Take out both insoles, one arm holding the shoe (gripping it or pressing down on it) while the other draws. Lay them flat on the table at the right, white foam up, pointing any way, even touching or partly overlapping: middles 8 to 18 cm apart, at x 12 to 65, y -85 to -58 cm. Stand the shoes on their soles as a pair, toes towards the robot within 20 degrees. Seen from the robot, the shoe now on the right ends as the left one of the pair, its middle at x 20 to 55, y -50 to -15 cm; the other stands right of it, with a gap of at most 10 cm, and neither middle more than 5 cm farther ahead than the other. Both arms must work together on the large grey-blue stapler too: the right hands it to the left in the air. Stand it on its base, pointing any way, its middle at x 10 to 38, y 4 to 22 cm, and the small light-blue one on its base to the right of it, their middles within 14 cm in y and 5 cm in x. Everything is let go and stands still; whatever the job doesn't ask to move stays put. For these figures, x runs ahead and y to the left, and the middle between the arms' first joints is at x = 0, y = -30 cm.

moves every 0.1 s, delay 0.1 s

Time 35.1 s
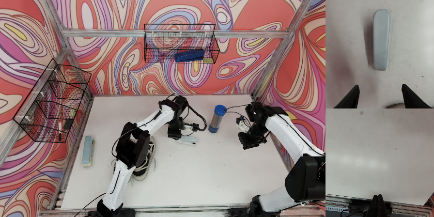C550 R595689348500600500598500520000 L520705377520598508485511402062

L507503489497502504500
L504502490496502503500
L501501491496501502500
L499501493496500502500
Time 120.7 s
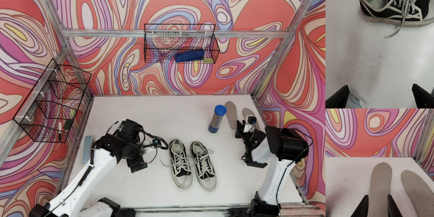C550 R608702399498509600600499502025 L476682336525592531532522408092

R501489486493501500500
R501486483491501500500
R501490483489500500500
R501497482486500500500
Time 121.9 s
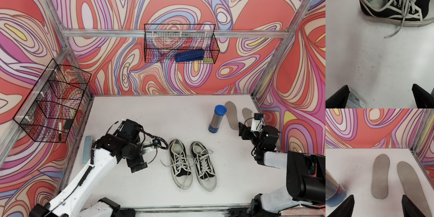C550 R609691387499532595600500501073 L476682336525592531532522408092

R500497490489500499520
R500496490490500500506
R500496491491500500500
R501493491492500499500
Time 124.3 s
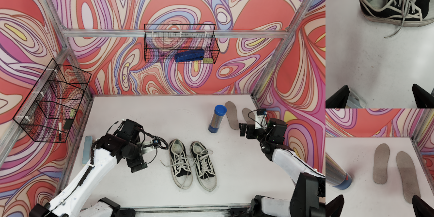C550 R609686381498549587600500502093 L476682336525592531532522408093

hold
hold
hold
hold
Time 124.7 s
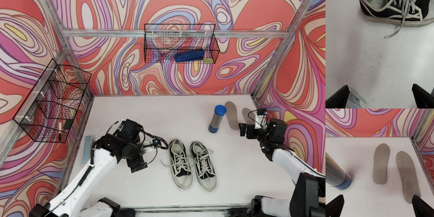C550 R609686381498549587600500502093 L476682336525592531532522408093

hold
hold
hold
hold
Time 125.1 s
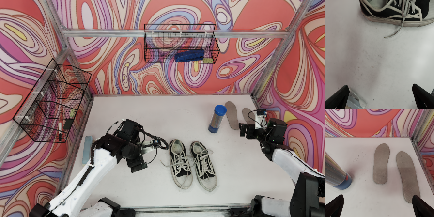C550 R609686381498549587600500502093 L476682336525592531532522408093

done
